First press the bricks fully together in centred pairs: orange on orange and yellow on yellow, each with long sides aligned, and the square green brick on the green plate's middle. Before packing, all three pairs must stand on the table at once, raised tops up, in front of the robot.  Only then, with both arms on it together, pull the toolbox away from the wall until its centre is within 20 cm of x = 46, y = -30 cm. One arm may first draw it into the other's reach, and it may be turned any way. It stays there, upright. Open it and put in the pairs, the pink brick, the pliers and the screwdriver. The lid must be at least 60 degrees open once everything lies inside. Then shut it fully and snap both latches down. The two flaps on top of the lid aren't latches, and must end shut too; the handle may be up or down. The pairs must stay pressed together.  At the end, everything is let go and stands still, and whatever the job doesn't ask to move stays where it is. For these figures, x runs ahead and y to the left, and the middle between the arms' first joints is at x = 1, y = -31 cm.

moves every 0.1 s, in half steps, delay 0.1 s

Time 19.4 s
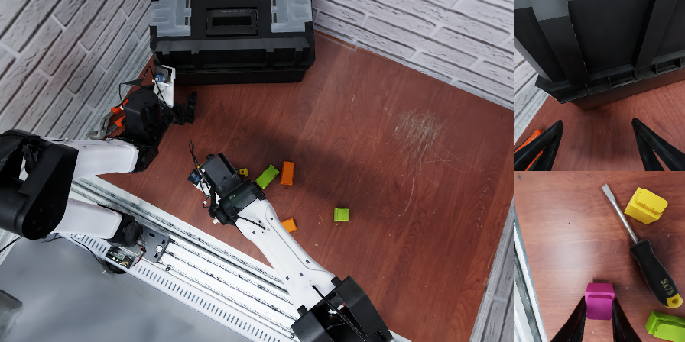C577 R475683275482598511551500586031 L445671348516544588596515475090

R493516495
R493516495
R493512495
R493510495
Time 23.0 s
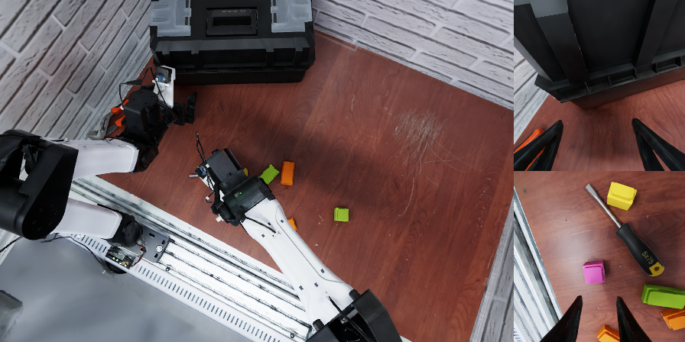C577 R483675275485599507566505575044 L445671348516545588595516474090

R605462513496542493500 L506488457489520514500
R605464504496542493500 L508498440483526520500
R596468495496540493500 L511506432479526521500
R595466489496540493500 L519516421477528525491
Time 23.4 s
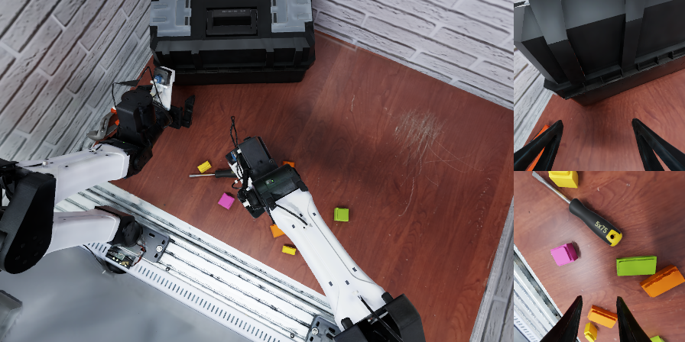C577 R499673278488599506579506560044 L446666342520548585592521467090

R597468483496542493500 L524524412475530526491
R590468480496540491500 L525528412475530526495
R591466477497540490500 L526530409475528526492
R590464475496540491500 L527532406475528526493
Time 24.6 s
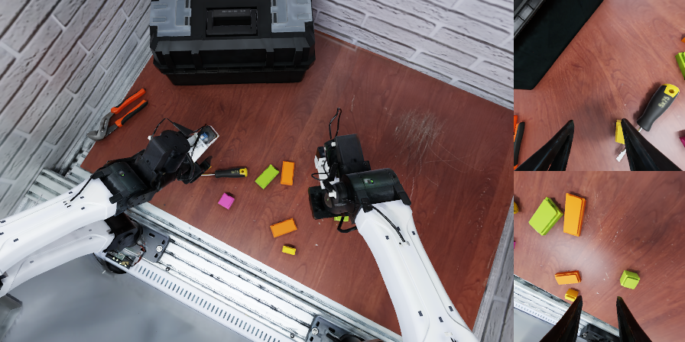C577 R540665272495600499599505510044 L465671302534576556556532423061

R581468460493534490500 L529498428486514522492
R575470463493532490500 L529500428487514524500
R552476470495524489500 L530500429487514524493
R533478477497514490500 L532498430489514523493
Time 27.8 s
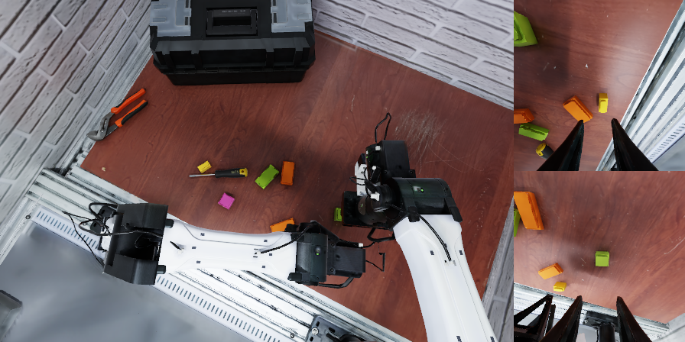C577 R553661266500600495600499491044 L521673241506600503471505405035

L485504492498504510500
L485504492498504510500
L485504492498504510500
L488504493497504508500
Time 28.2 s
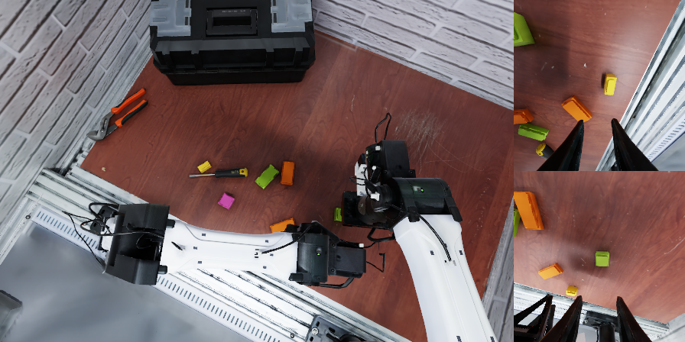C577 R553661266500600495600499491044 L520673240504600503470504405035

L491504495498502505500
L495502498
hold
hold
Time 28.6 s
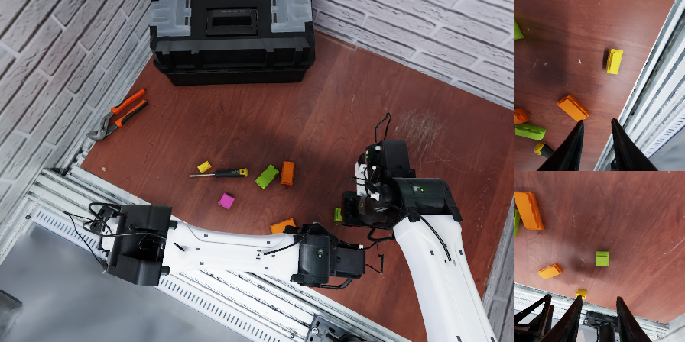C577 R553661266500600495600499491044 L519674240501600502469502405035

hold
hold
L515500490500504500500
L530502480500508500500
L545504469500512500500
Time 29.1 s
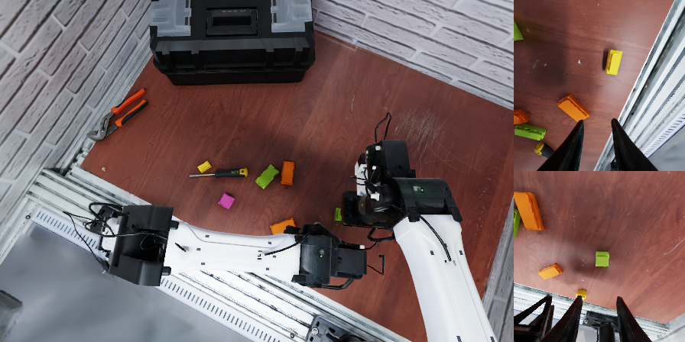C577 R553660266500600495600499491044 L521674239502600502467502406035

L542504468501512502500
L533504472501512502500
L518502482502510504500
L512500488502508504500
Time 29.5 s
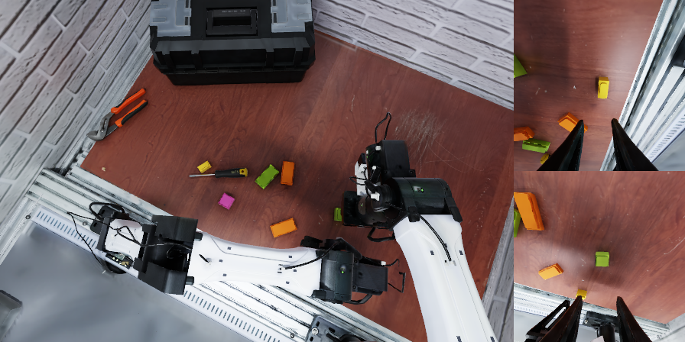C577 R553660266500600495600499491044 L529674233503600501461502408035

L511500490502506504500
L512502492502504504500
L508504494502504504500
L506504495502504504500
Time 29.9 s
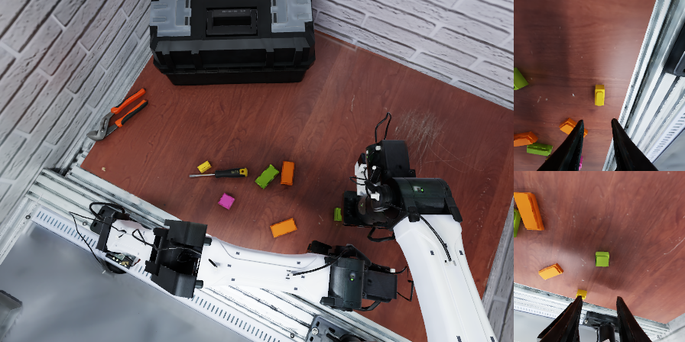C577 R553660266500600495600499491044 L532674231503600501458502409035

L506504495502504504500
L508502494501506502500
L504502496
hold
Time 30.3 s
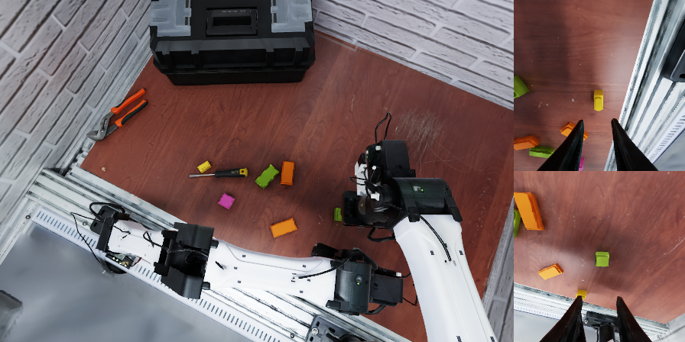C577 R553660266500600495600499491044 L534674230503600501456502410035

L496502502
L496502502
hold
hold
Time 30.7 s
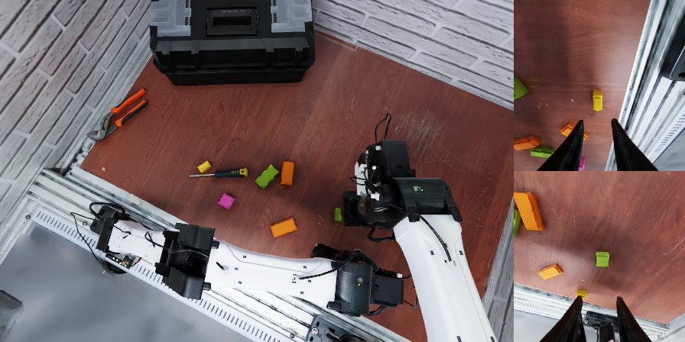C577 R553660266500600495600499491044 L533674229502600501456502410035

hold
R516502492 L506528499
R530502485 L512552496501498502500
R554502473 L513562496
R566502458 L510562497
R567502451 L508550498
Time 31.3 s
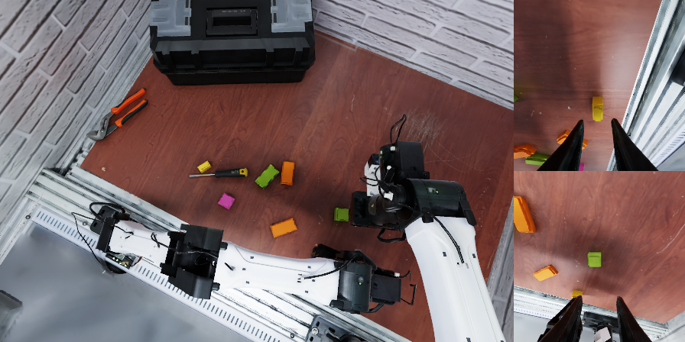C577 R561660264500600496599499487044 L534682229500600502455502410035

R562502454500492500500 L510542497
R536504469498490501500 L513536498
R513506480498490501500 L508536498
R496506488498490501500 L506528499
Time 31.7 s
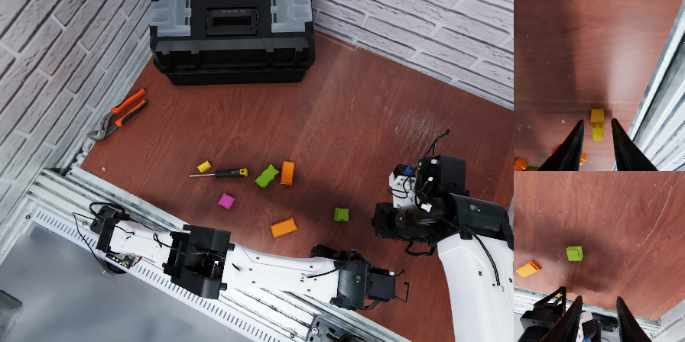C577 R570660260501600497599499487044 L535687229500600502456502410035

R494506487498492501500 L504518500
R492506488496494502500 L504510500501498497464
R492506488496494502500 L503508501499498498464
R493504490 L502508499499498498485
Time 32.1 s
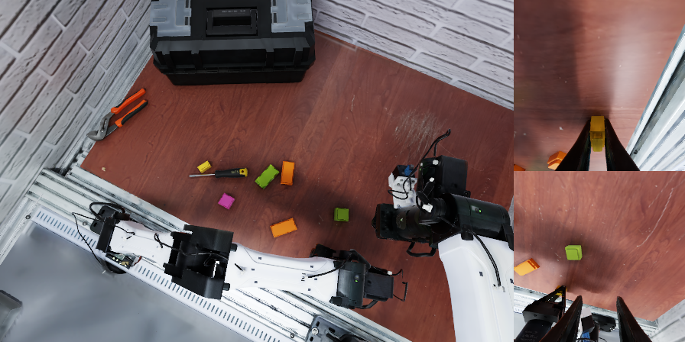C577 R570660259501600496599499489044 L535688229501600502456502410014

R496502491 L500508500500498500486
R496500496 L498508501500498500486
R496500497 L487486509500490500490
L476466519500482500490
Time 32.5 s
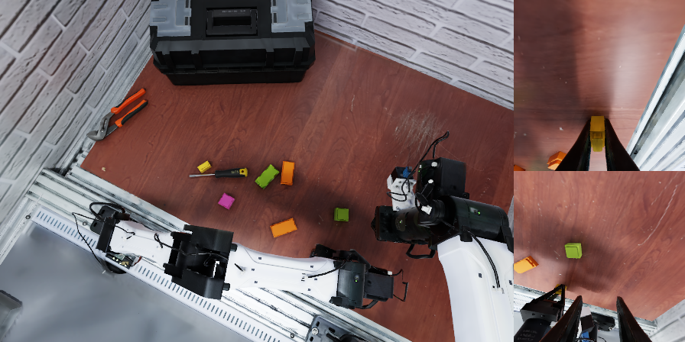C577 R570660259500600496600499490044 L535688229501600502456502410015

L456458537500474500490
L443452553500468500490
L443444562500466496490
L452444570500464491490
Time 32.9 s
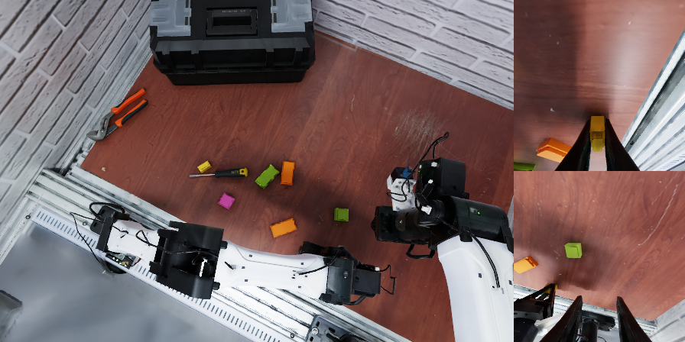C577 R570660258500600496600499490044 L524687234495600503465501406015

L459448571499464485490
L459452567499466485490
L459456565499468485490
L460458564500468487490
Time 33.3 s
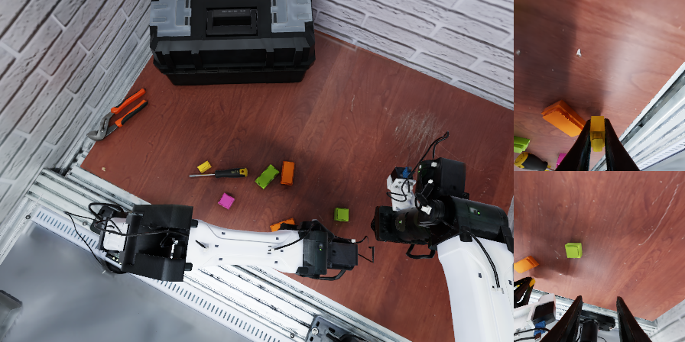C577 R570661258500600496600499490044 L514683244495600503480502402015

L459460565500468487490
L457462566500468487490
L453462568500468487490
L452462566501468488490
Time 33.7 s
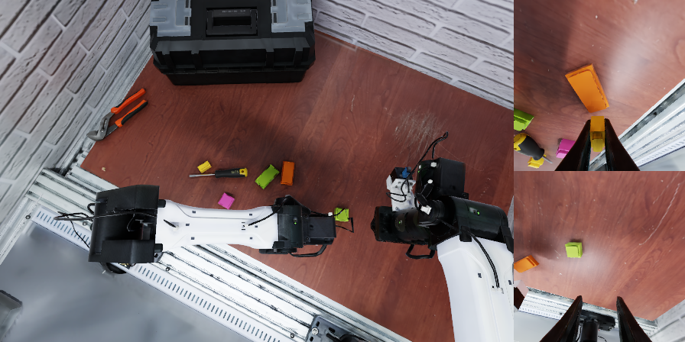C577 R569661258500600495600500491044 L505681254496600502494502400015

L452464566501468488490
L450466565501468488490
L447468564502468490490
L447468564502468490490
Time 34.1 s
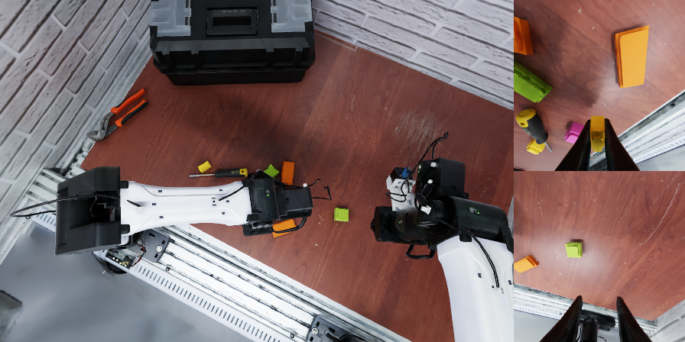C577 R569661258500600495600500491044 L495679265496600502509502400015

L447468564502468490490
L444470563503470492490
L443470564503470492490
L440470563501470493490
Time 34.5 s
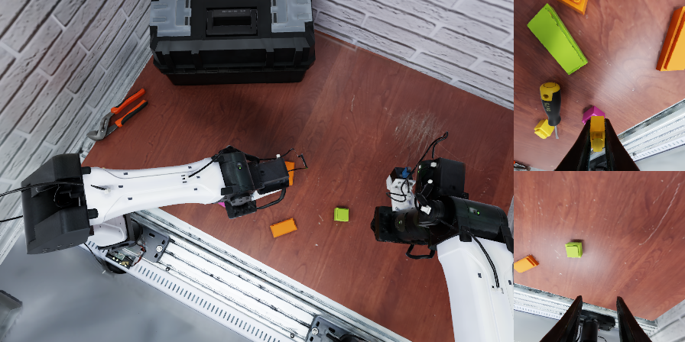C577 R569661258500600495600500491044 L486676275497600502525503403015

L437472562502472495490
L434472561502472495490
L435474554501476497490
L441476547501480497490
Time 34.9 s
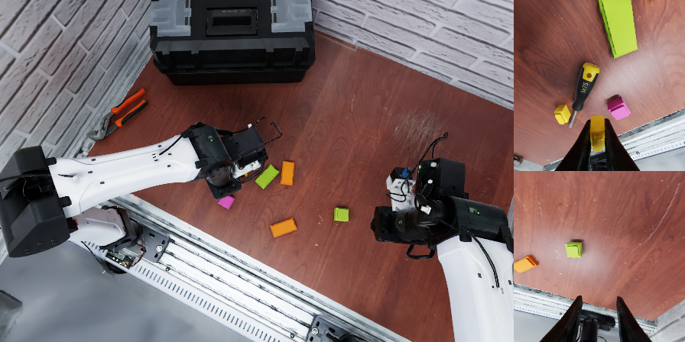C577 R569661258500600495600500491044 L476674286498600502541503409015

L452478537501484497490
L458482528501488497490
L464484522501490497490
L470486520501492497490
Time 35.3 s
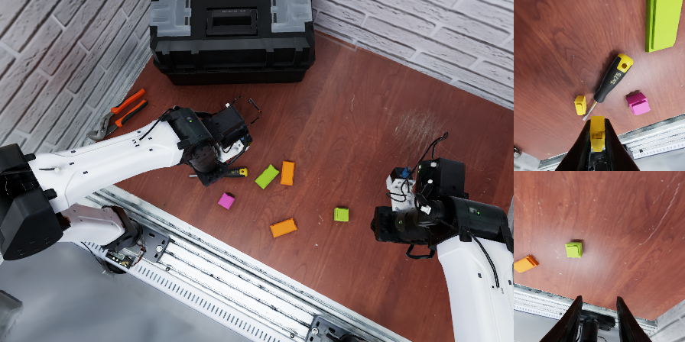C577 R569661258500600495600500491044 L470673292498600502549503413015

L472488516501492497490
L478488513501494497490
L479486512501494497490
L479486512502494495490
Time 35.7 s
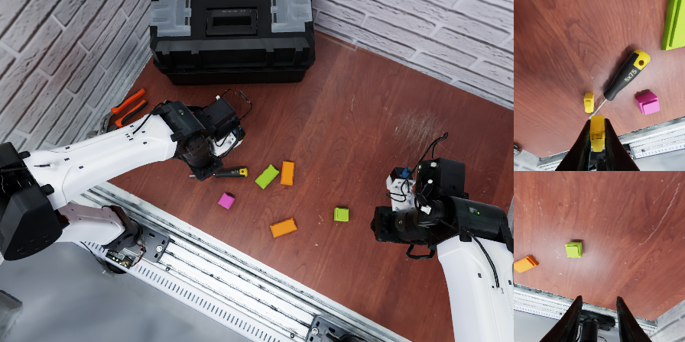C577 R569661258500600495600500491044 L467673294497600502552503415015

L479486512502494495490
L481486512503494496490
L488486508
L493486504
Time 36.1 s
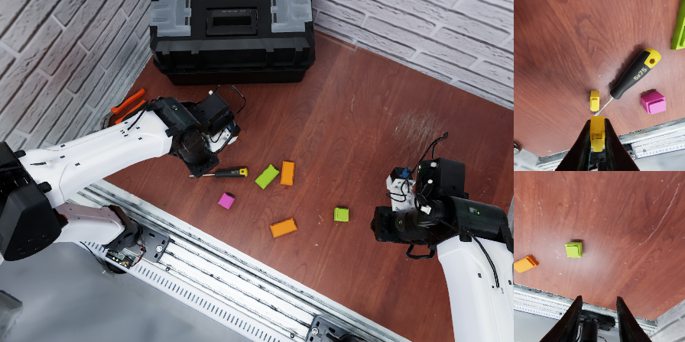C577 R569661258500600495600500491044 L465673296497600501554502416015

L495486503
L493486504
L493486504
L495488503
L496492500
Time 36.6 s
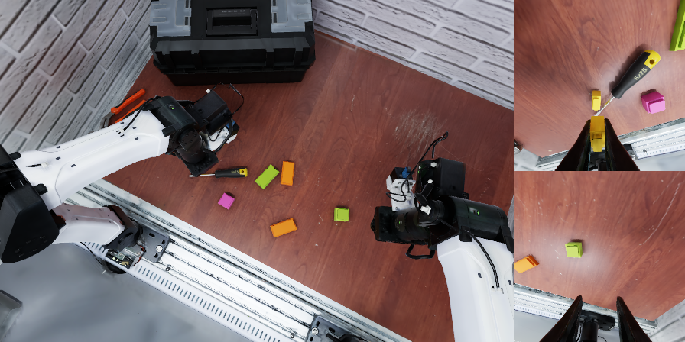C577 R569661258500600495600500491044 L464672297499600503555503416015

L496498497
hold
hold
hold
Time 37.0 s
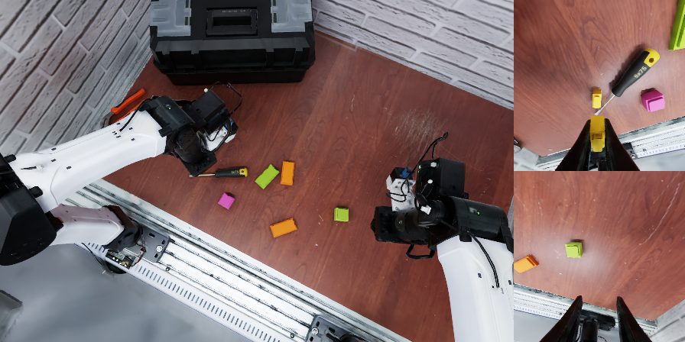C577 R569661258500600495600500491044 L464672296499600503555503416015

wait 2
R482514509 L502522504500506500490
R467528519 L504546507500512500490
R450540529502502499506 L504548509500512500490
R450546538502504499506 L511542513502510499490
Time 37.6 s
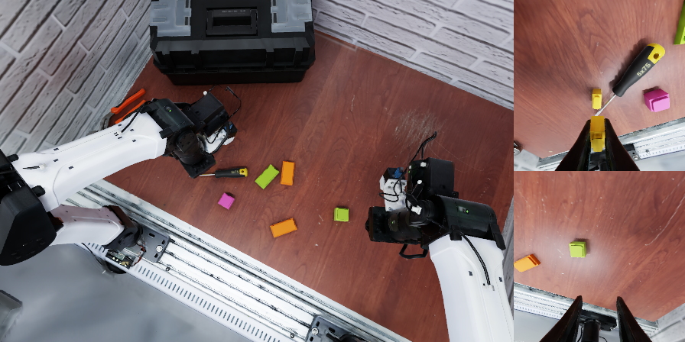C577 R564663259500600495600500494046 L462675295498600501552502415015

R457548539502508499500 L513530513503506496490
R469542537502508499500 L512522512
R479538530504510498500 L509518509
R486534527504508498500 L509514509
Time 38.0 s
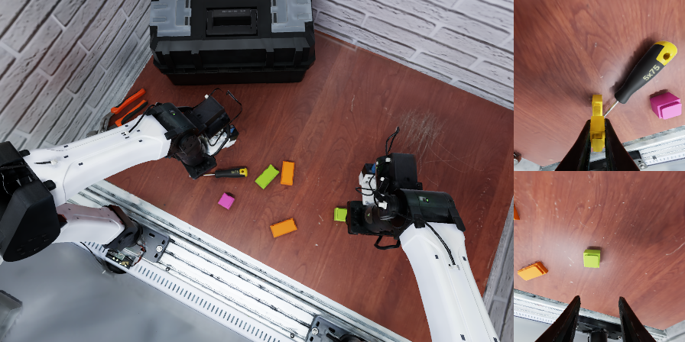C577 R557668263500600495600500493049 L463678296499600503550503413015

R488534521502508499500 L508514507
R492532520502506499500 L507512505
R493530517 L506512504
R493528517 L505510502
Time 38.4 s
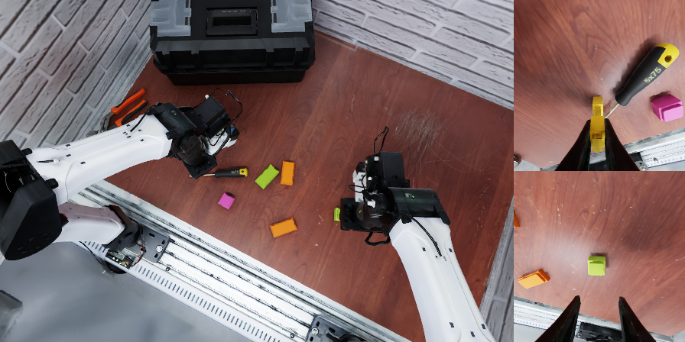C577 R555671264500600495600499492049 L463679297499600502550503413015

R493528517 L504504503
R493528517
R495524513
R499518512
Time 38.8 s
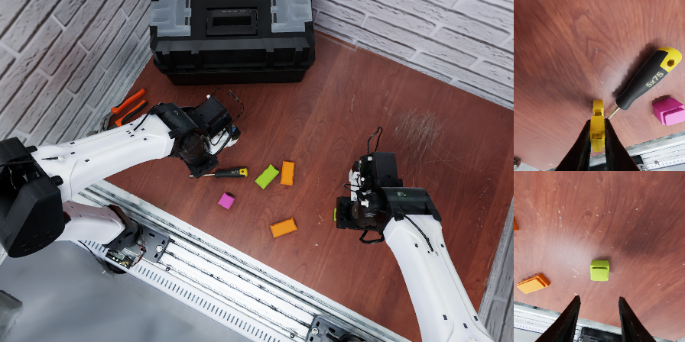C577 R554674265500600496600499492049 L464679297500600503550503413015

R501514511
R502514508
R502514508
R502514508
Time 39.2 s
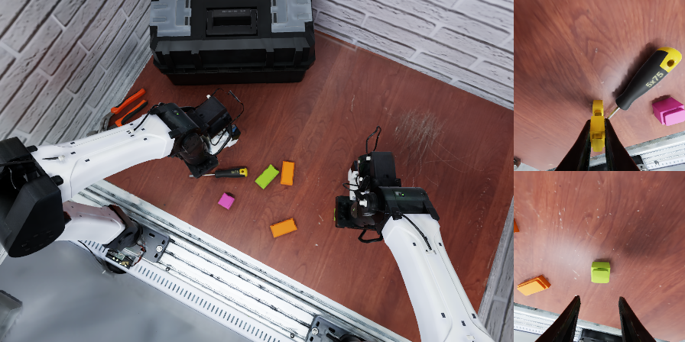C577 R554674266500600496600499491049 L464679297500600503550503413015

R503512505
R502506504
hold
hold
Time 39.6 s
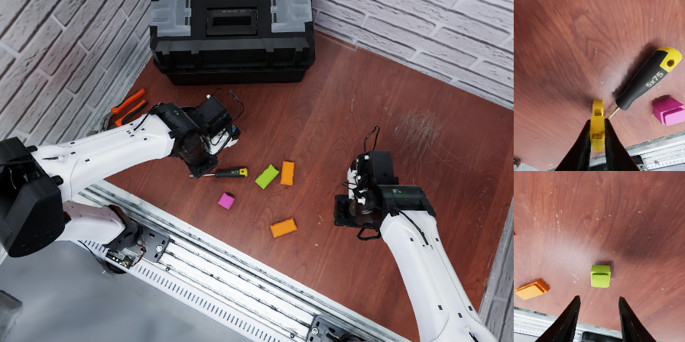C577 R554676267500600496600499490049 L464679297500600503550503413015

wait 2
L502504499
L502508499
L502512499
L502514499
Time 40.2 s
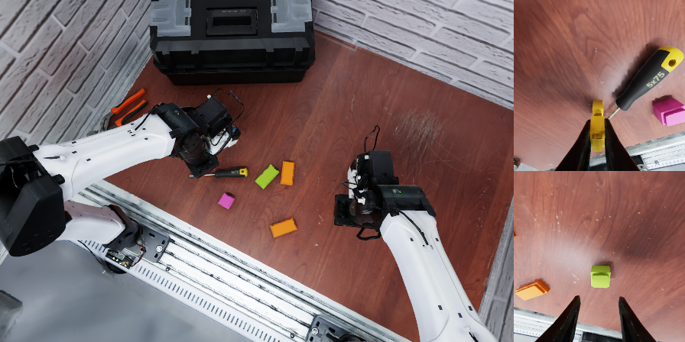C577 R554675267500600496600499490049 L464680297499600502550502413015

L503512501
L503508501
L504504503
L503502501
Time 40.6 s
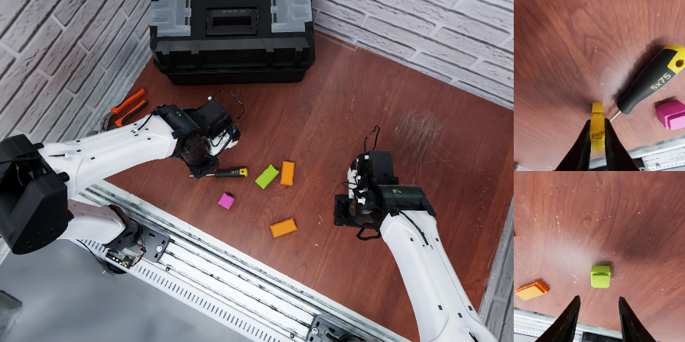C577 R554676267500600496600499490049 L464682297499600502550502413015

hold
hold
L500506500
L500510500
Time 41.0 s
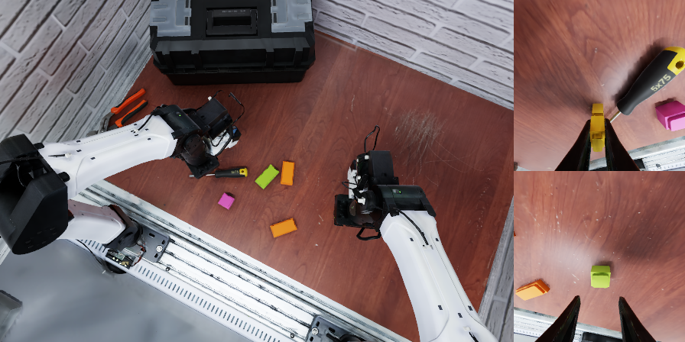C577 R554676267500600496600499490049 L464682297499600503550503413015

L500518500
L497526499
L496530497
L496534497
L496534497497500504490
L496534497495500507490
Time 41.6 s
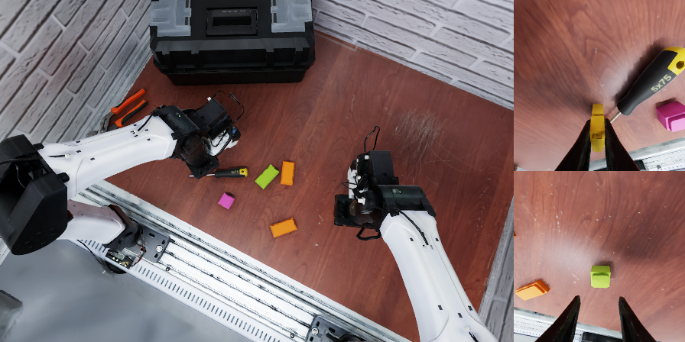C577 R554676267500600496600499490049 L464682297500600503550503413015

L496534497495500507490
L496534497495500507490
L496534497500500500490
L496534497504500494490
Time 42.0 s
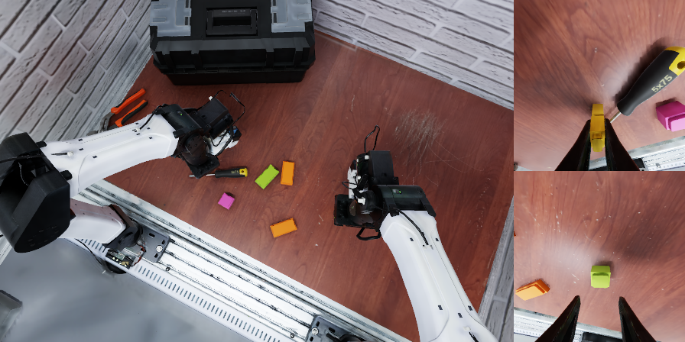C577 R554676267500600496600499490049 L464682297499600502550502413015

L496534497504500494490
L499532498
L499524498497500504490
L496516497495500507490
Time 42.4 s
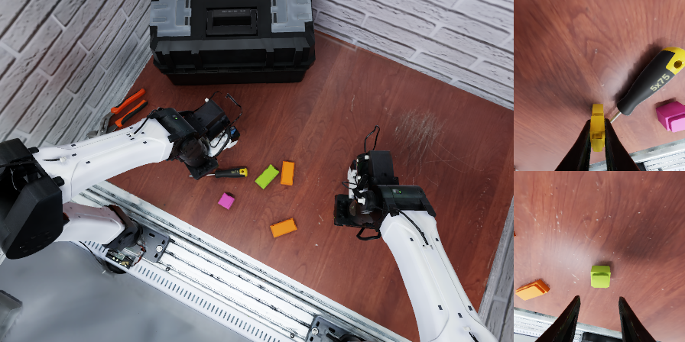C577 R554676267500600496600499490049 L464682297502600505550503413015

L496506497495500507490
L496496497496500506490
L496486497
L499474498
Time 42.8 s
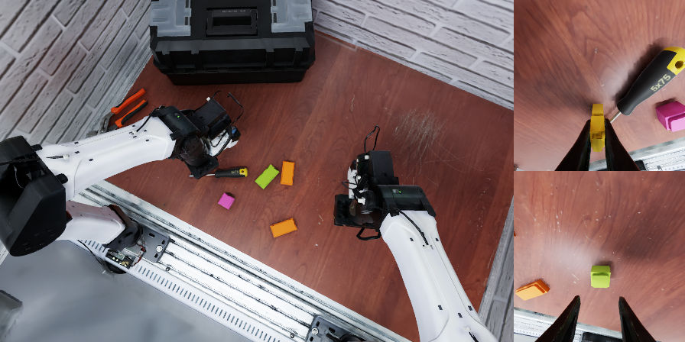C577 R554676267500600496600499490049 L464682297500600503550503413015

L500468500
L504466503
L502472504
L501478502
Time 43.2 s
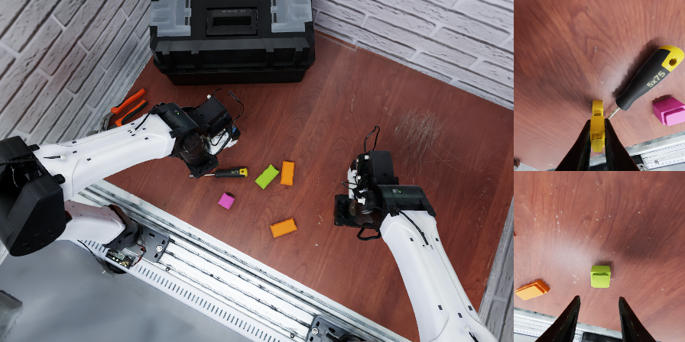C577 R554676266500600496600499490049 L464680297499600502550502413015

L503480501
L504482503
L504482504
L505482506
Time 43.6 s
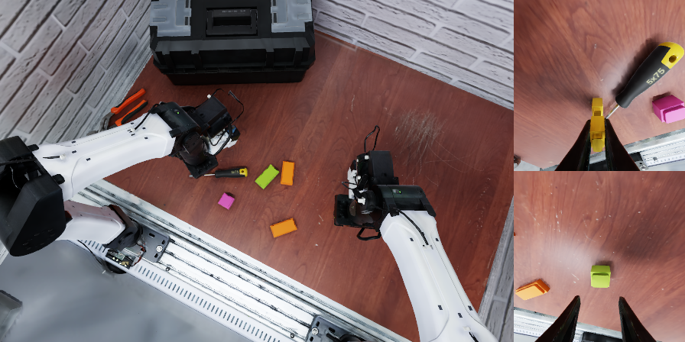C577 R554676266500600496600499490049 L463679297498600501550502413015

L504484504
L502488504
L501492502
hold
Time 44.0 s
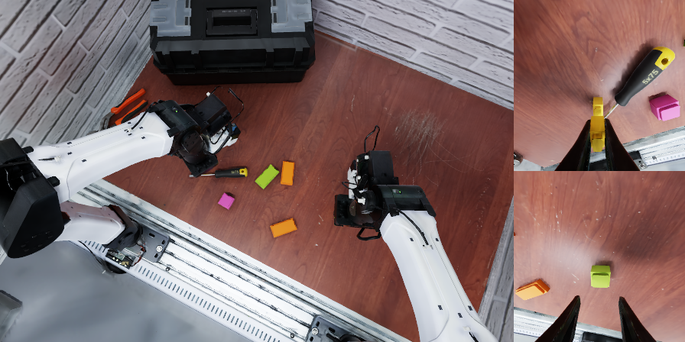C577 R554676266500600496600499490049 L464677297499600502550502413015

hold
hold
hold
L500482500
L500464500
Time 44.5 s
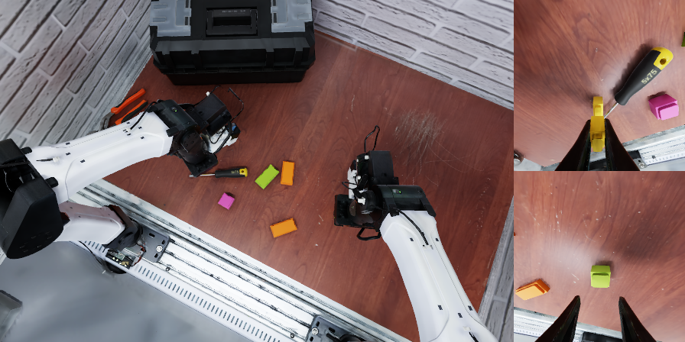C577 R554676266500600496600499490049 L464677297499600502550502413015

L500468500
L497480499
L493498495
L493502495
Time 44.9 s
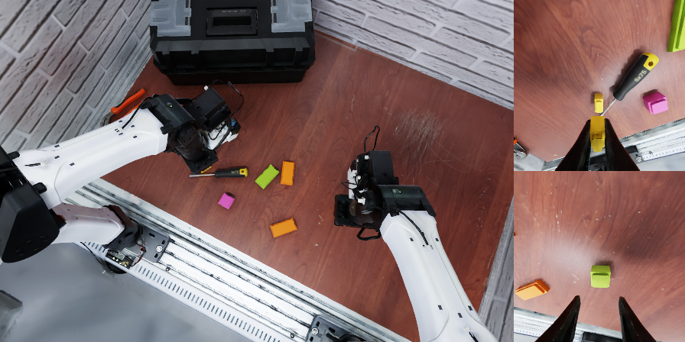C577 R554676266500600496600499490049 L465672298500600503550503413015

L496502496
L496502497
hold
hold
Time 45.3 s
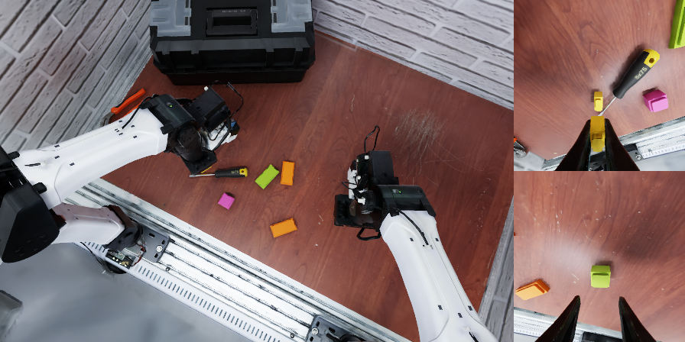C577 R554676266500600496600499490049 L464672297499600503550503413015

hold
L500514500
L500522500
L500528500
L499534498
L502534499
L502530499
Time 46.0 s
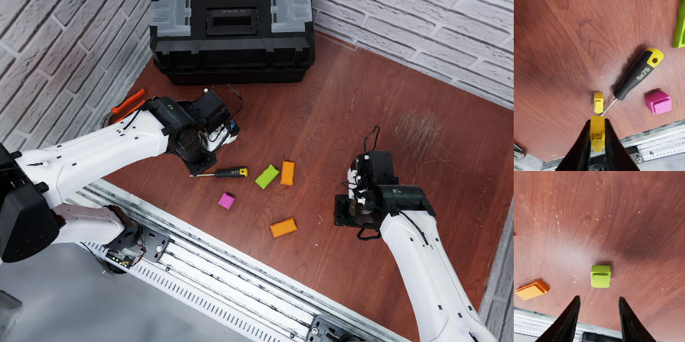C577 R554676266500600496600499490049 L464675297499600503550503413015

L502528499
L502530499
L502530499
L501528497
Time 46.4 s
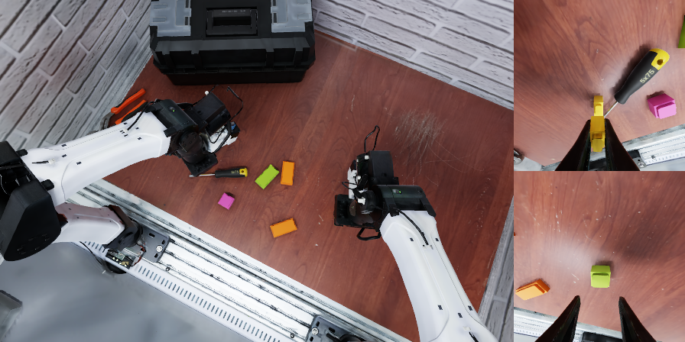C577 R554676266500600496600499490049 L464677297500600503550503413015

L501520497
L499518498
L499516498
L499516498
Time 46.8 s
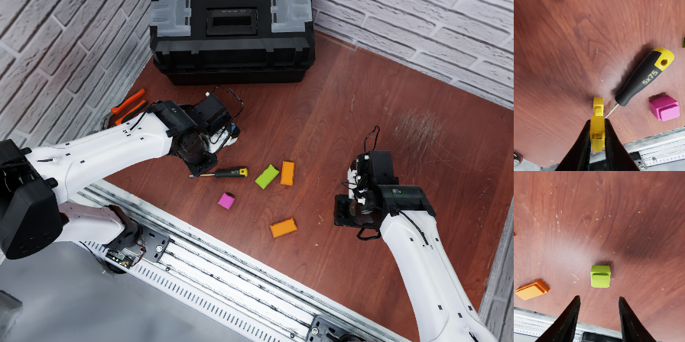C577 R554676266500600496600499490049 L464678297500600503550503414015

L498514496
L499508498
hold
hold
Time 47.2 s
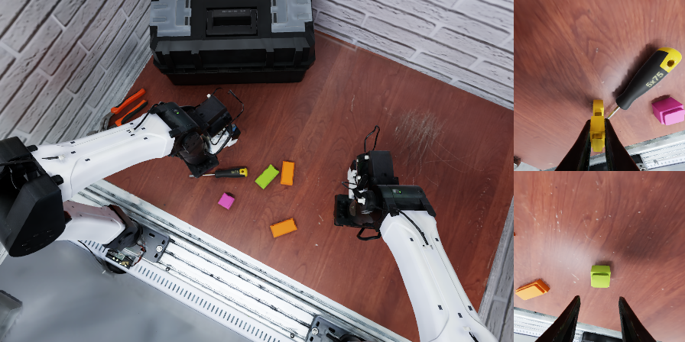C577 R554676266500600496600499490049 L464679297499600503550503414015

hold
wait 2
L499504498
L501508497
L499512498
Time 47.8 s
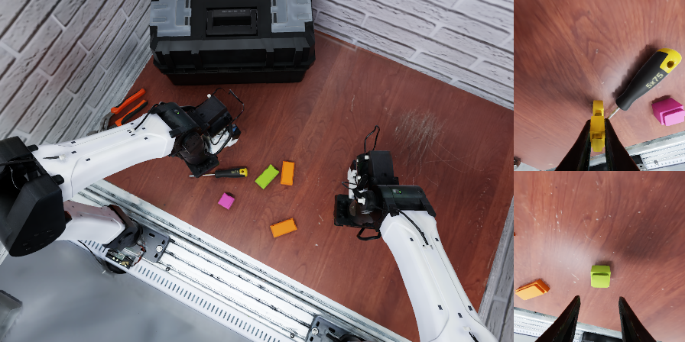C577 R554676266500600496600499490049 L464680297499600503550503413015

L500512500
L500510500
L501506502
L501504502
